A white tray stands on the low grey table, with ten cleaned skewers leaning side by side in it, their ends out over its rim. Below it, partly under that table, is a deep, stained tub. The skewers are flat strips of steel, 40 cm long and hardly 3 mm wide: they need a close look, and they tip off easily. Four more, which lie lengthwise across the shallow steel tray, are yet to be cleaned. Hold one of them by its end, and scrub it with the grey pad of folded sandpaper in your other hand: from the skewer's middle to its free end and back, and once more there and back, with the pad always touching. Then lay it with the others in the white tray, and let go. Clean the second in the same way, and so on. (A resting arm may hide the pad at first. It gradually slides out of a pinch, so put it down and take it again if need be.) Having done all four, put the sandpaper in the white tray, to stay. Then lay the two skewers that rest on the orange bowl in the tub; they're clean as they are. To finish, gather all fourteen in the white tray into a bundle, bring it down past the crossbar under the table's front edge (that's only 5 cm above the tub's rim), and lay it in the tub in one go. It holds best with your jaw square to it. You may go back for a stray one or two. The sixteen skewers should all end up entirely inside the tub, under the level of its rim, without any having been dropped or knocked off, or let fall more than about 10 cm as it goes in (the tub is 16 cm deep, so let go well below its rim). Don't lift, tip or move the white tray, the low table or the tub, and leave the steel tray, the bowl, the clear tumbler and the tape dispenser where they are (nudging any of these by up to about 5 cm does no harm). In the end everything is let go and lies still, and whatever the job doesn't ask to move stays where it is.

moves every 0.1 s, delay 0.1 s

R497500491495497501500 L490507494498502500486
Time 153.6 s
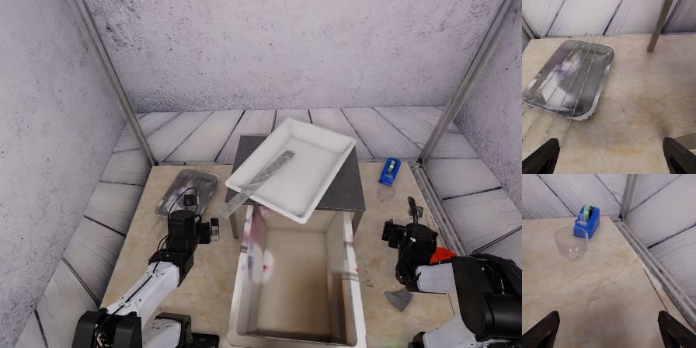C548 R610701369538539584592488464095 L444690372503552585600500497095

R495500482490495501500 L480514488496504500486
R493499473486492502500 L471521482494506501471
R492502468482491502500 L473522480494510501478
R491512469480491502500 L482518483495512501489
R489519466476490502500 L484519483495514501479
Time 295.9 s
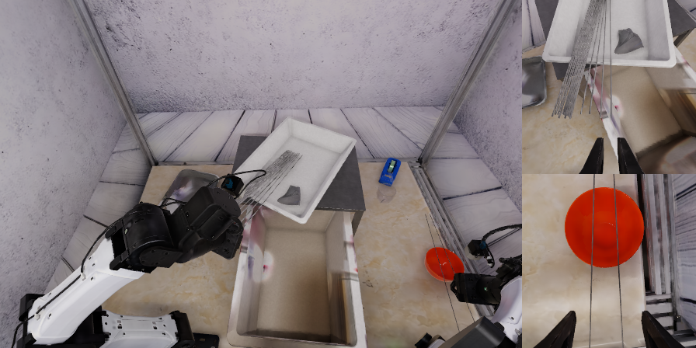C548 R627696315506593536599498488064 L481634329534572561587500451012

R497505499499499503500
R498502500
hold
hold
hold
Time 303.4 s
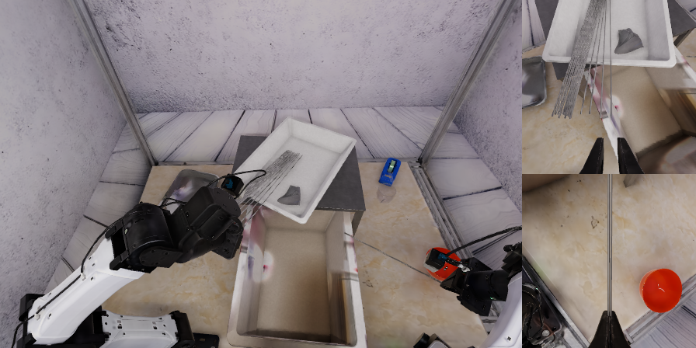C548 R601677311477591534553482583003 L481634329534572561587500451012

R465490504495495502498
R468491503495497502498
R469492503495499501498
R471492503496501500498
R473493504496503499498
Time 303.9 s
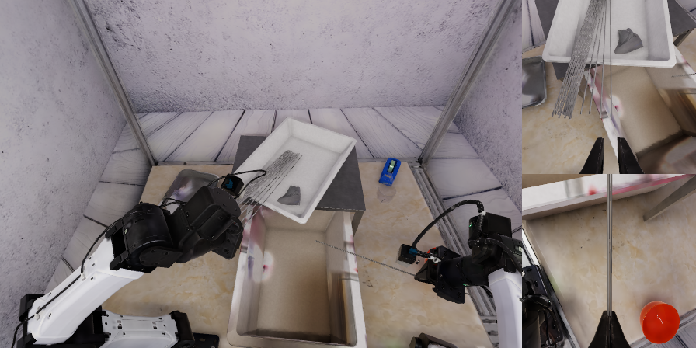C548 R585673314472592527538485591003 L481634329534572561587500451012

R475493505497505498498
R475493505498507498498
R476494505498509498498
R476495505498511497498
R477495506499512497498
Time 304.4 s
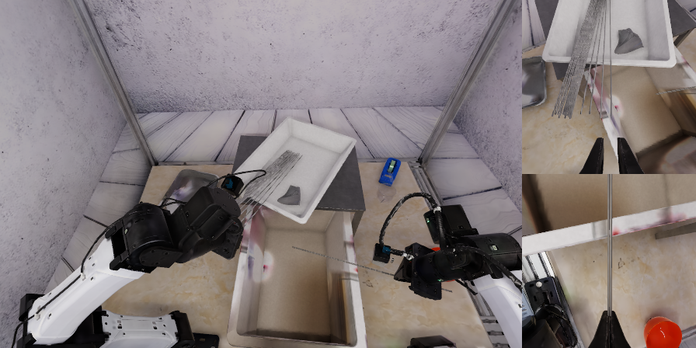C548 R572670313473594521533488594003 L481634329534572561587500451012

R476496506500514497498
R477497507501516496498
R476498506502518495498
R476497507503519495498
R474499506504521494498
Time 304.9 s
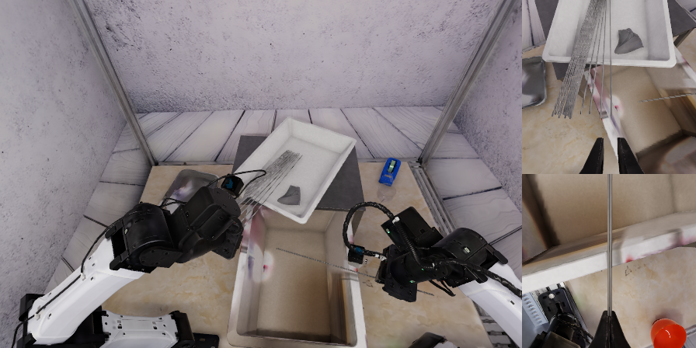C548 R561670312482596520538488592003 L481634329534572561587500451012

R474499507505523494498
R470502506506526492498
R468504506507528491498
R467508506507530490498
R469511506506532489498
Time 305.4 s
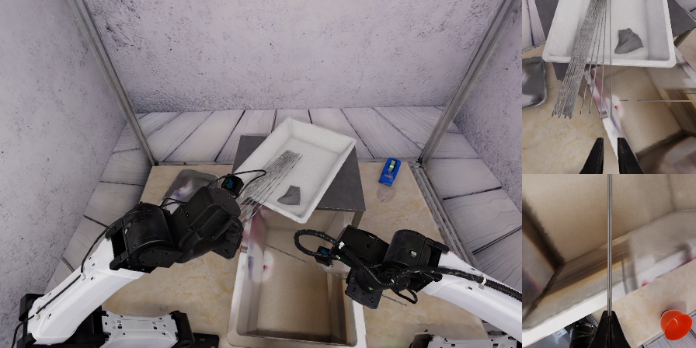C548 R546671310497597525551480584003 L481634329534572561587500451012

R472516508505532491498
R474520509504531492498
R483517508504525494498
R486521509504522497498
R486526510504519499498
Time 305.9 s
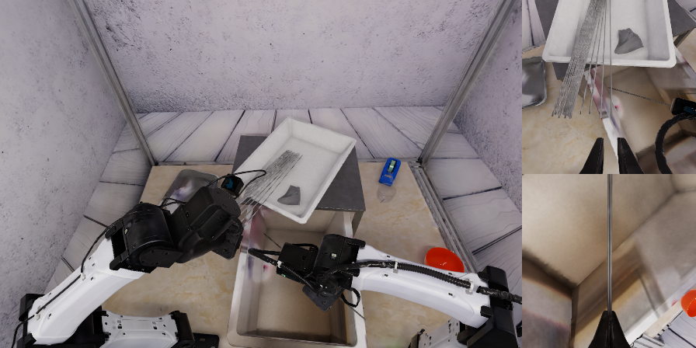C548 R533679311516596523572472564003 L481634329534572561587500451012

R485528511505517500498
R483536513506515501498
R485540514508513502498
R489542513510510503498
R490540514511507504498
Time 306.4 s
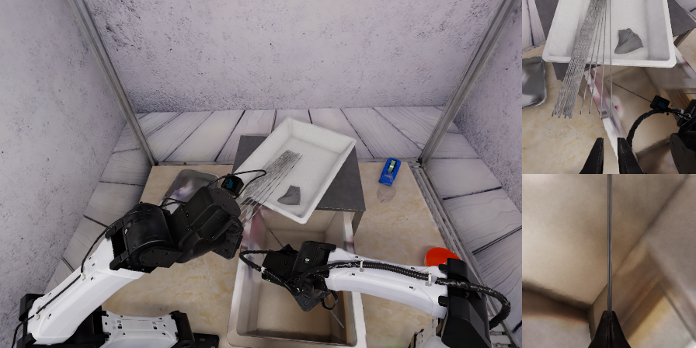C548 R527691314520595523582471549003 L481634329534572561587500451012

R491536514512505504498
R490533515512504504498
R492530514512503503498
R494528513512503503498
R496519511509502502498
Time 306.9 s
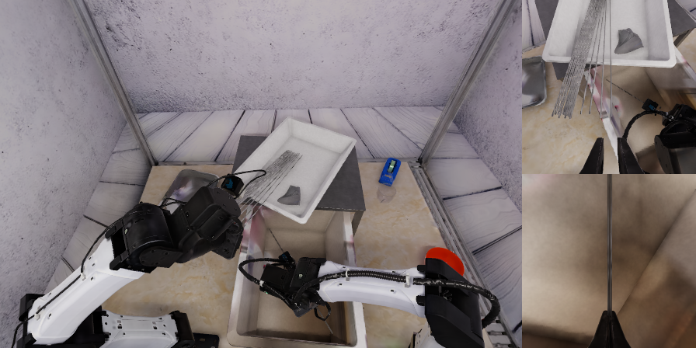C548 R524704316516594531586471542003 L481634329534572561587500451012

R497517511509502502498
R498517510509502501498
R501519509508502500498
R502515507507501499498
R502512507506501499498
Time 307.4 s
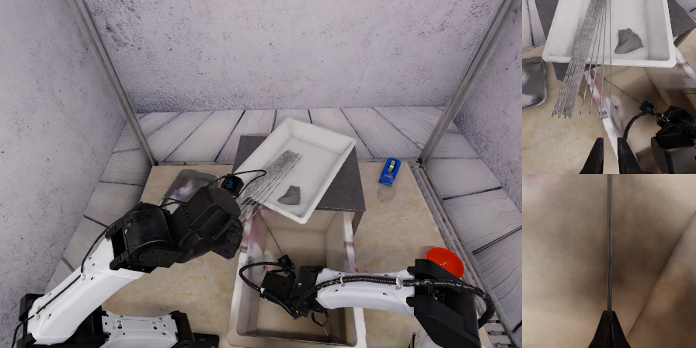C548 R523710318513592537587472539003 L481634329534572561587500451012

R502511507506501499498
R503513507506502498498
R504515506506502498498
R504515506507502498498
R505512505506501498498
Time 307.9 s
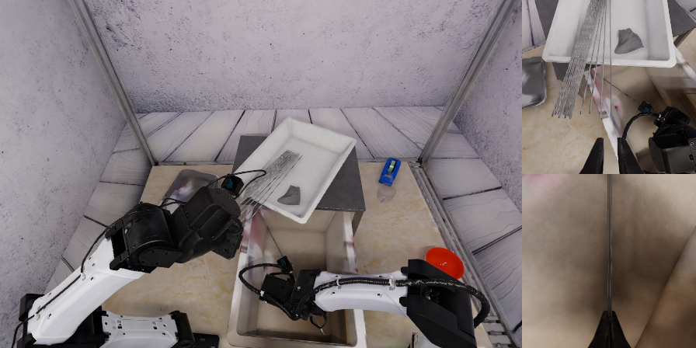C548 R522713319512591540588472538003 L481634329534572561587500451012

R505508506505501498498
R505506506504501498498
R506505505504501497498
R507505505504501497498
R508505504503501496498
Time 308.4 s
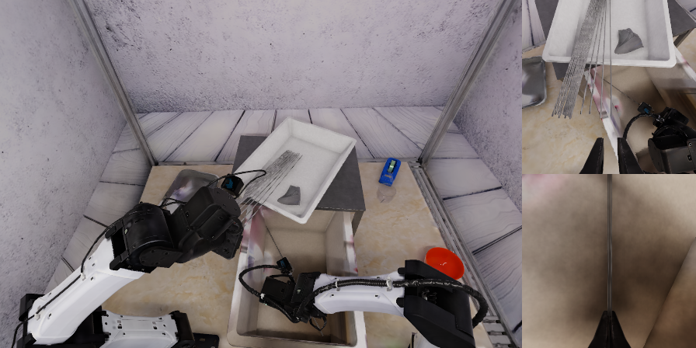C548 R521714319511590542588472537003 L481634329534572561587500451012

R506505503503501497498
R504503502
R502501502
hold
hold
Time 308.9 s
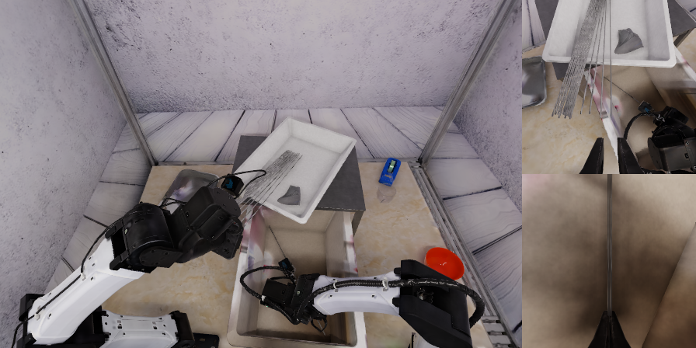C548 R523715320514589544588468536003 L481634329534572561587500451012

hold
hold
R500500499499500500522
R500500499499500500522
R500500499499500500516
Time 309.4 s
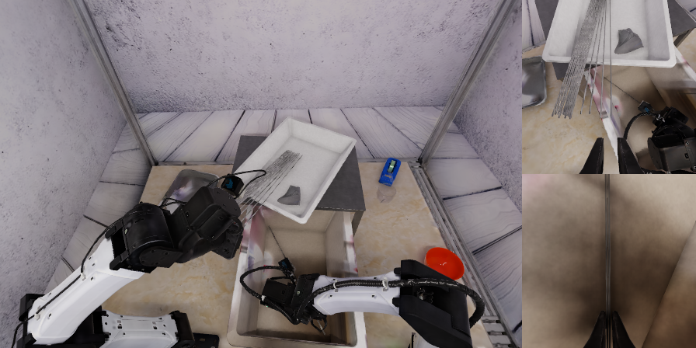C548 R523715320514589544588468536016 L481634329534572561587500451012

hold
hold
hold
R500485496498499503500
R501471491497498505500
R500469491497498506500
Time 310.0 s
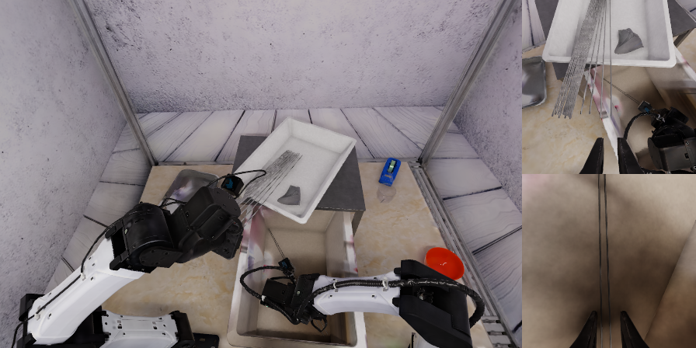C548 R523715320514589544588468536024 L481634329534572561587500451012

R499459489497498508500
R498456487496497508500
R500453484495496509500
R500463487496497507500
R502463486496497506500
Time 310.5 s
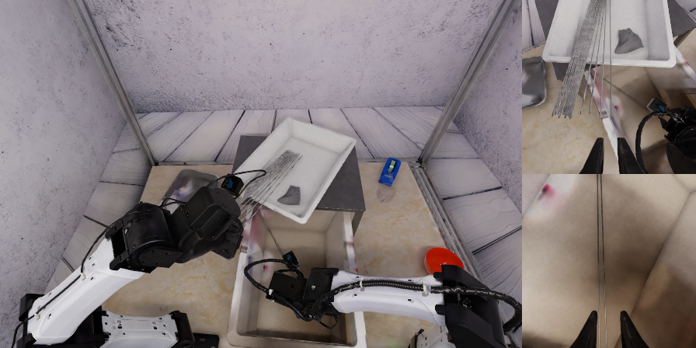C548 R523701317505590542590478537024 L481634329534572561587500451012

R503462485495496506500
R503455483495496508500
R502462486496496507500
R508462487497498507500
R515464488496499506500
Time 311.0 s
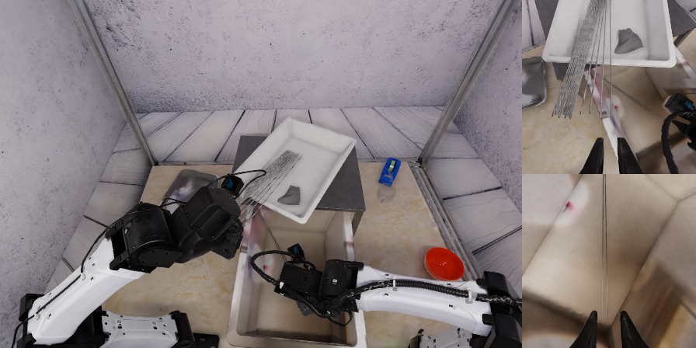C548 R524687314497592540591486539024 L481634329534572561587500451012

R520458488496500508500
R527458493498503509500
R535464497499506508500
R542473501499508505500
R545482504499510504500
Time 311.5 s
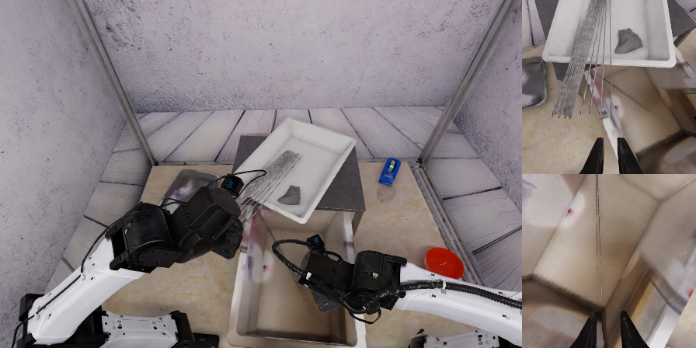C548 R532674312490591540593494536024 L481634329534572561587500451012

R546489506500510503500
R547494507500510502500
R533498503500506500500
R531499503500505500500 L503502508500501500512
R533500505501505500500 L505504517499501501512
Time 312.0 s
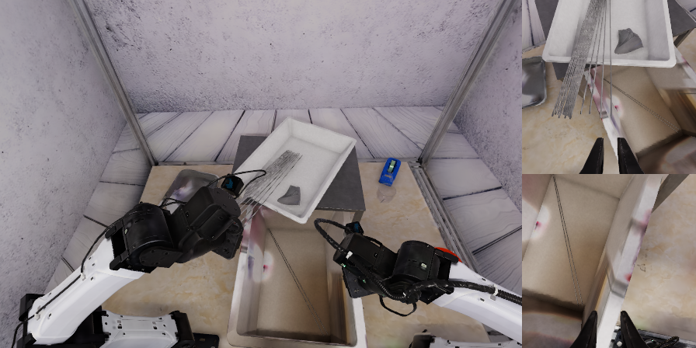C548 R549669315494590542598497520024 L481634329534572560587500451014

R542500508501507500500 L509506523498501501507
R531498505501504501500 L510506518498502501500
R529498504501503501500 L514506521498504501519
R531499505501503501500 L516507528497505501519
R539500508502506501500 L516507535497504500510
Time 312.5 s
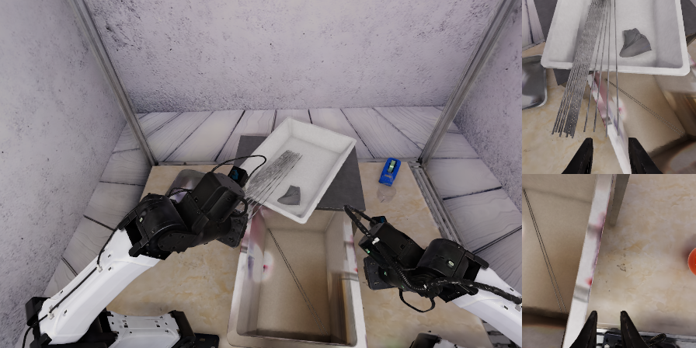C548 R563669319500590544600496507024 L482637337531575558588501452036

R526498505502502501500 L516503526499505499500
R523498506503500502500 L518500525499506499519
R525498509503501502500 L517498528499505498519
R535497512504505502500 L517500537499504499510
R521496509504500502500 L514502528499504499500
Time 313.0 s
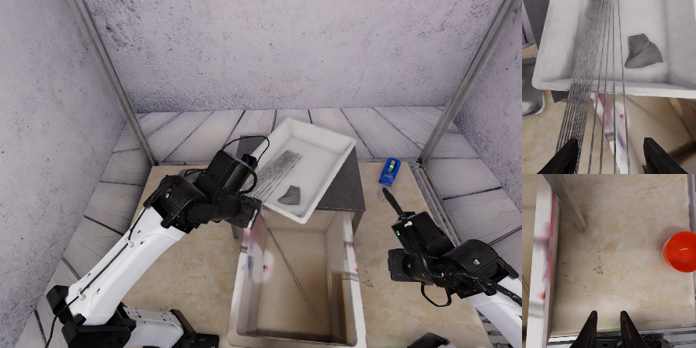C548 R580669321508589544600496491024 L486641348529579553587501451059

R519496511505499502500 L514502527499504499519
R520496512505499502500 L514500527499504499519
R526496513506502502500 L514499531500503499510
R522495513506500502500 L513502529499503500500
R515495513506497502500 L510503524499503500514
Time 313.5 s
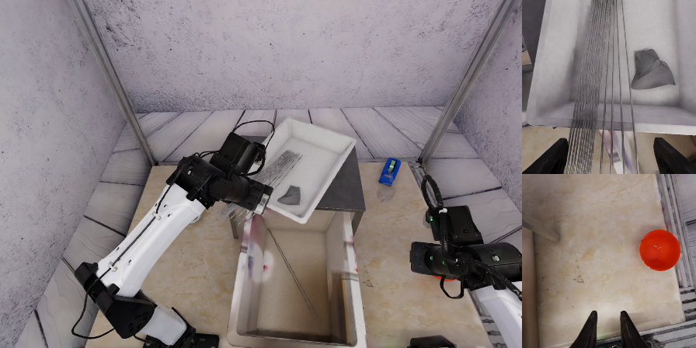C548 R593669324513589544598497479024 L490643359528582550587501450078

R511495512506497502500 L508500519500503499514
R507495512506496501500 L506499516500502499507
R505495511506496501500 L506498514
R504495511506497501500 L506499513
R505495510505498501500 L505501511500502499500
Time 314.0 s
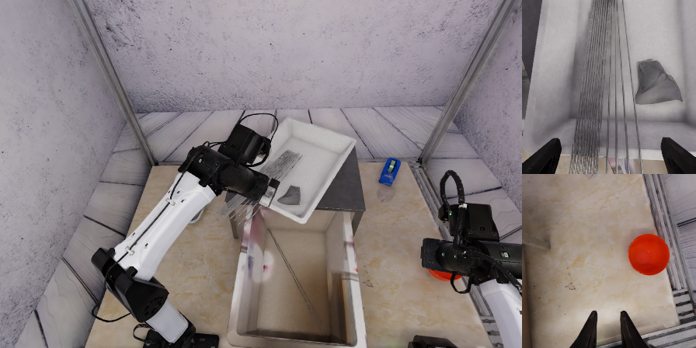C548 R599668326514588545597497475024 L492645365528583548586500449091

R505495510505498501500 L504500511
R505494510505498501500 L504499513500501499500
R504493509506497501500 L504499511
R501493509506497501500 L503500508
R499492508506496500500 L502500505
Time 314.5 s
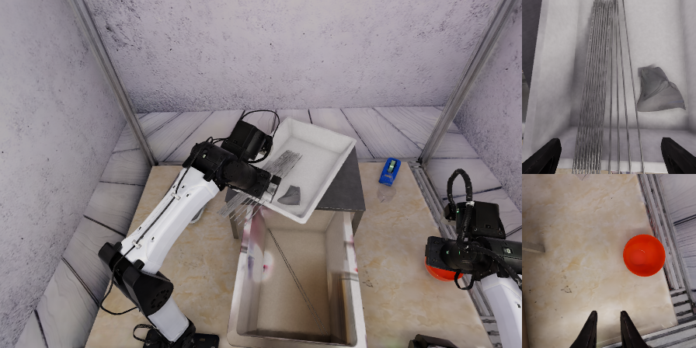C548 R602669326514589544596498473024 L493645368528583548586500448091

R497492508506496500500 L501500505
R497492508506496500500 L501499505
R497492508506496501500 L501500504
R497492508506496501500 L501500504
R498493506505497500500 L501500502
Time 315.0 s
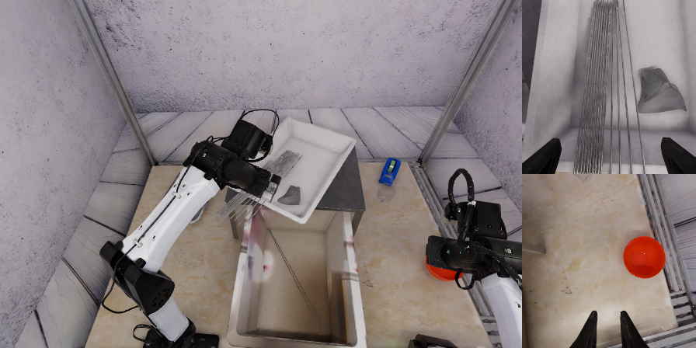C548 R602669327513588545597499474024 L493645369529583547585500448091

R499494504504498500500 L501499502
R499496502503499500500 L501499501
R500498501 L501499501
hold
hold
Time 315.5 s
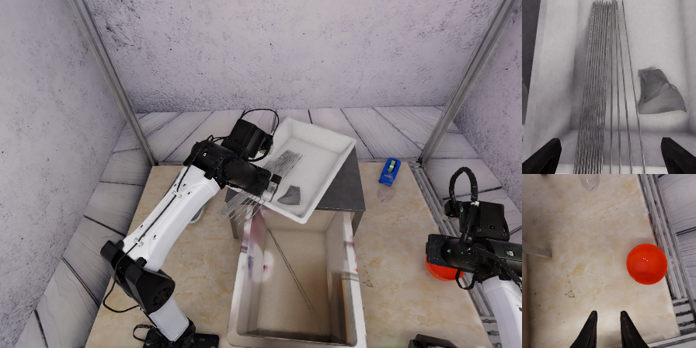C548 R602667329512586549597500477024 L494645369529583547585500448091

hold
hold
L502508504497500502500
L503515507494500503500
L503515507494500503500
L501518504494500504500
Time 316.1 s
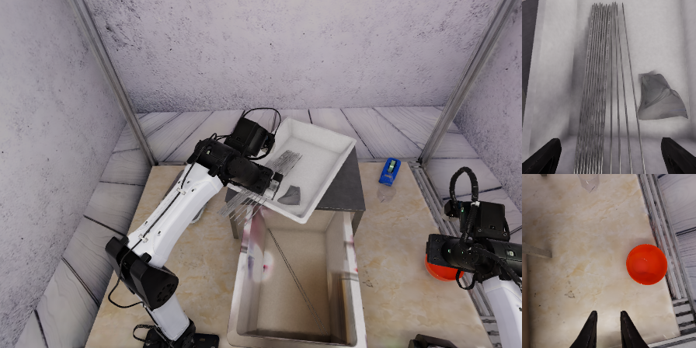C548 R602667329512586550597500476024 L495647371529584546585499448091

L499516501494500504500
L499512500495500503500
L499513501496500503500
L499512500497500502500
L499511499497501502500
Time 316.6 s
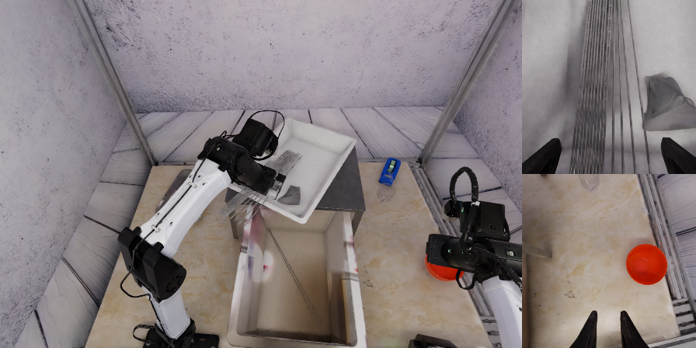C548 R602667329512586550597500476024 L496651374527586543585499448091

L499513500
L500515501497500502500
L501518502497500502500
L500515501
L500512500
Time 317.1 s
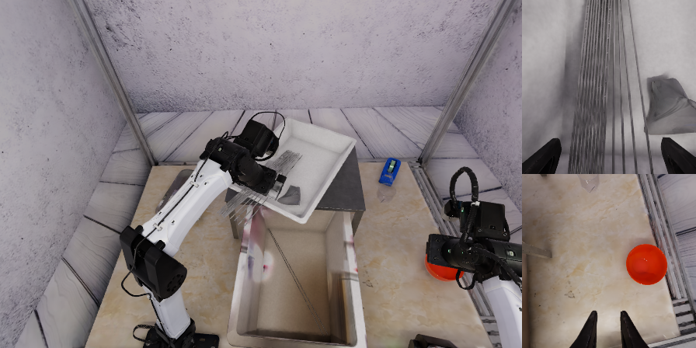C548 R602667329512586550597500476024 L497653374526587542585500448091

L499509499498500501486
L499509499498500501486
L498509498498500501493
L498508498
L498506498
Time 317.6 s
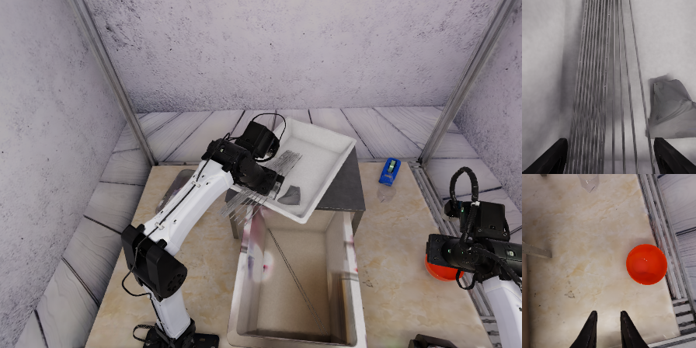C548 R602667329512586550597500476024 L497655375526587542585499447078

L499502499
L499501499499500501484
L499501499500500500484
L499501499500500500491
hold
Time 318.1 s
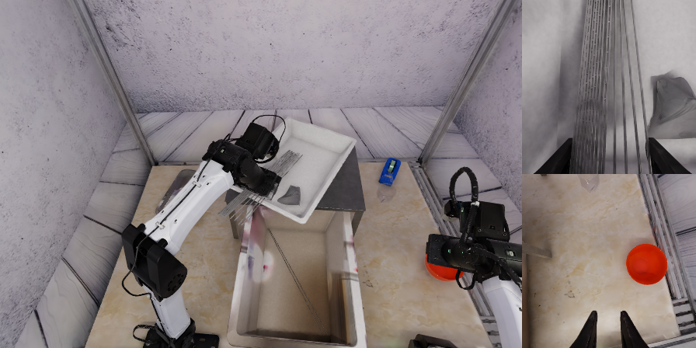C548 R602667329512586549597500476024 L497656375526588541585499448063

L500498499
L500497500
L500497500501500500483
L500497500501500500483
L500497500501500500491
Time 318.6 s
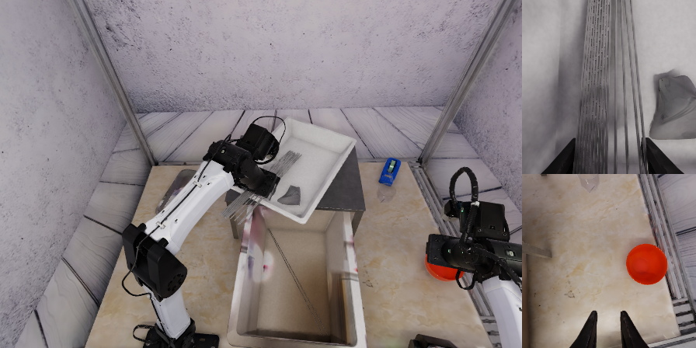C548 R602667329512586549597500476024 L496657374525588540585499448051

L500497500
L500497499
L500497500
L500497499500500500484
L500497499500500500484
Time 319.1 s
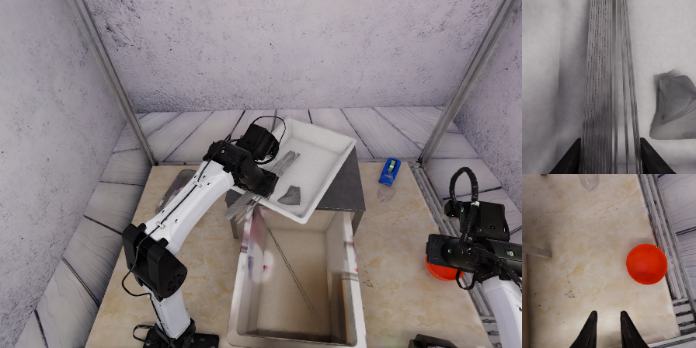C548 R602667329512586549597500476024 L496657374525588540585500448043

L501497499500500500491
L500497499
L500497500
L501498501
L501499501501500499468
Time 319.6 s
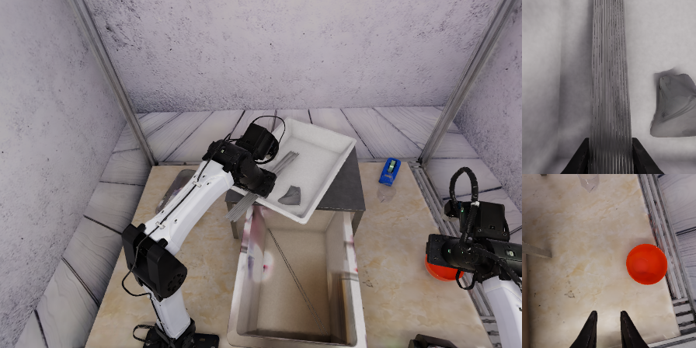C548 R602667329512586549597500476024 L496656374525588540585500448033

L501500501501500499467
L501500501500500499468
hold
hold
hold
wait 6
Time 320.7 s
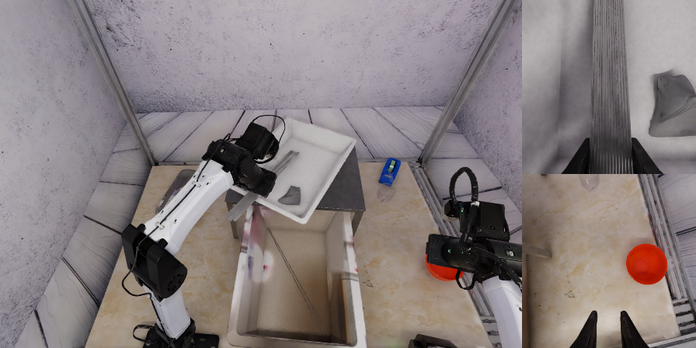C548 R602667329512586549597500476024 L496656374526588540585499448032

hold
L500491500
L499481499
L496471483506503501490
L491469465511505503490
L486475453513507505472
L486470452516508504472
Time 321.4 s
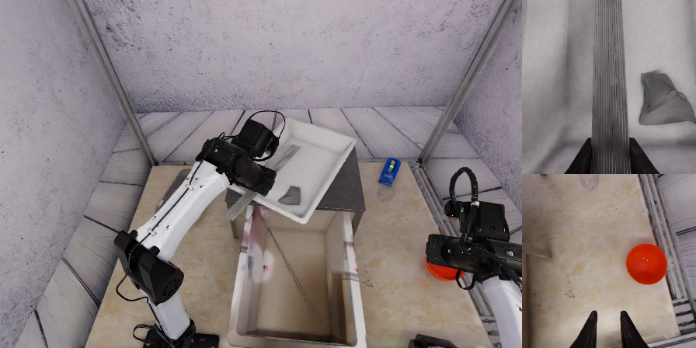C548 R602667329512586549597500476024 L496649369528585544583501445029

L485470461517507503472
L488480479513503503490
L492489479509506501490
L494493475507509499490
L495493465505512498490
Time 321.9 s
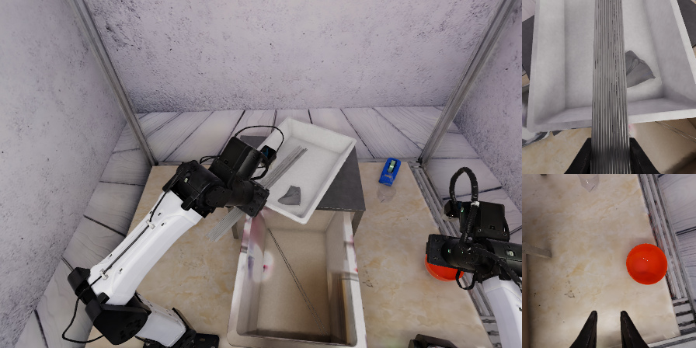C548 R602667329512586549597500476024 L493640353534578553577509437029

L498487459504516494490
L501487457502518492490
L503494464500516494490
L507499463498518495490
L509502460496520495490
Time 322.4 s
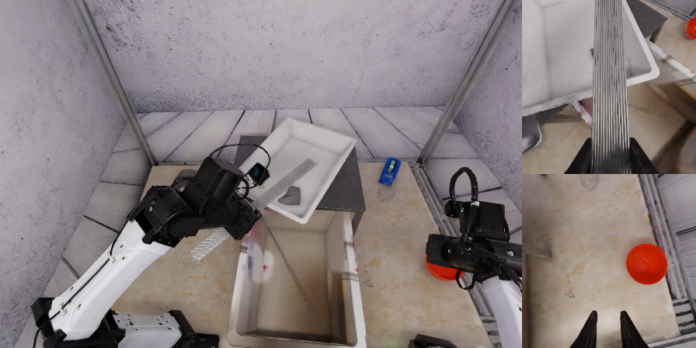C548 R602667329512586549597500476024 L491635338549572549565506424029

L508503468496517496490
L509502464496519496490
L512503460495521496490
L511505465496518498490
L514509464498517500490
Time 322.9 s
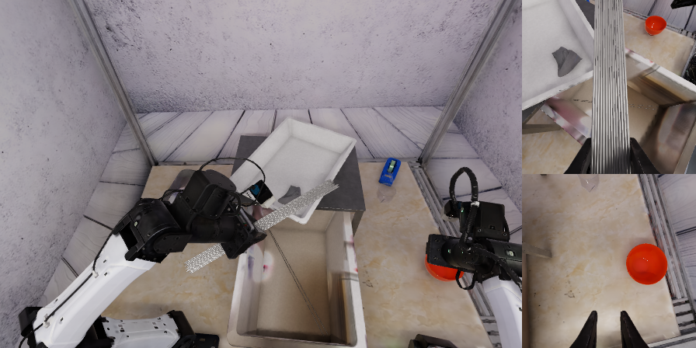C548 R602667329512586549597500476024 L494635324563570533547499412029

L517513464501517502490
L515513471501514502490
L510520483505505505490
L507527490509499507490
L505523495509497506490
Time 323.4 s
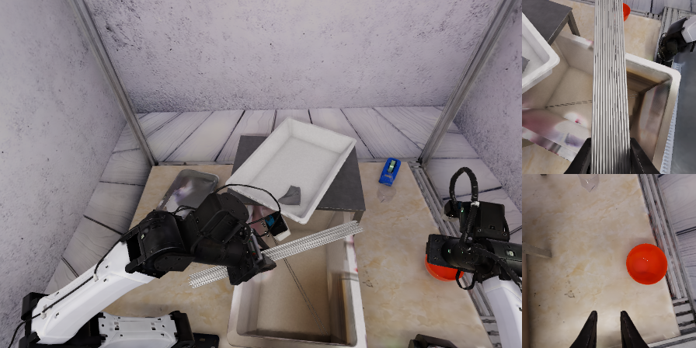C548 R602667329512586549597500476024 L499642310565573519527500404029

L497525503508491507490
L491527512509484508490
L489528512508484508490
L489532512507483511490
L488534516507480512490
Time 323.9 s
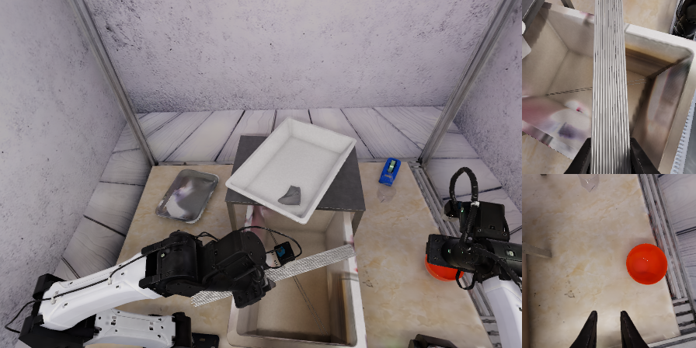C548 R602667329512586549597500476024 L498655307554580527531511405029

L490529515506482510490
L493534518506481512490
L496536522506479513490
L497529520506482511490
L503529522506482511490
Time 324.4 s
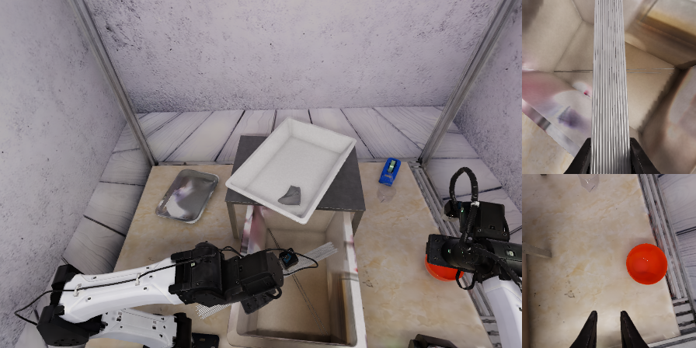C548 R602667329512586549597500476024 L496668311535586538545520413029

L508527524506482510490
L510526525506483509490
L513528526507483508490
L513526528508483506490
L515527529508483505490
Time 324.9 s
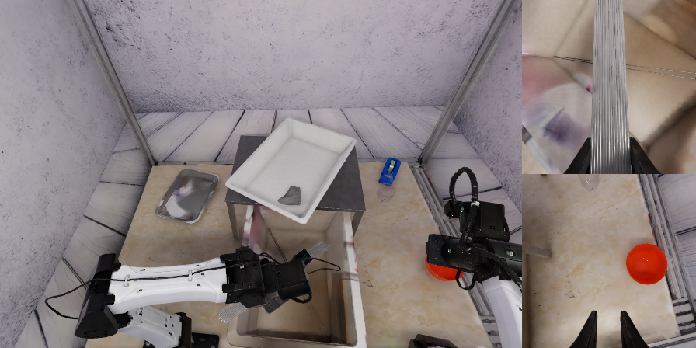C548 R602667329512586549597500476024 L502681316517588544556528422029

L516529529509484503490
L516528529510485500490
L510517523510488499490
L505515520510490498490
L501515517509492498490
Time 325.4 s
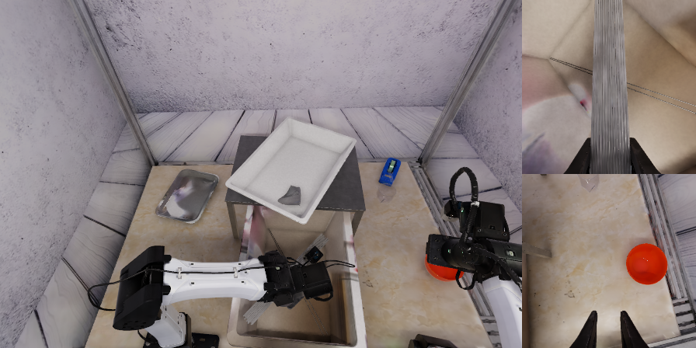C548 R602667329512586549597500476024 L510693323510586550566532432029

L499520517509492498490
L500523517509492499490
L499521516510493498490
L499519515510493497490
L498516514510494497490
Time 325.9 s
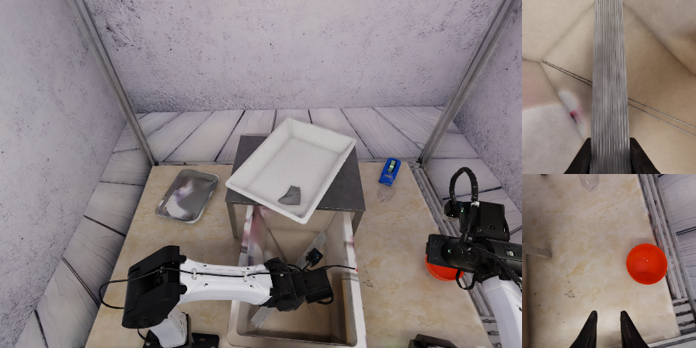C548 R602667329512586549597500476024 L513700326513583554571530437029

L498514513510495497490
L498514512509495497490
L497514511509496497490
L497513511509496497490
L496511510509496498490
